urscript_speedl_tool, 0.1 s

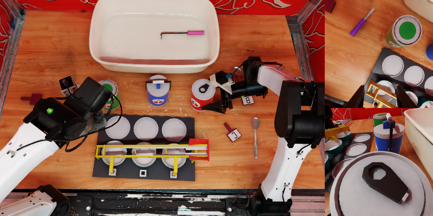R 167 803 369, -93 36 -6, -4 8 100, 76. L -183 692 242, -9 93 37, 91 -8 41, 43. Camera 860, 3 93 37, 100 -3 0

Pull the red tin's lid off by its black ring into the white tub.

speedl(in_tool([-0.007, 0.001, 0.011, 0.00, 0.00, 0.00]), a=5) # right
rq_move(154) # right
speedl(in_tool([-0.001, 0.112, 0.004, -0.28, 0.13, 0.40]), a=5) # left
rq_move(132) # left
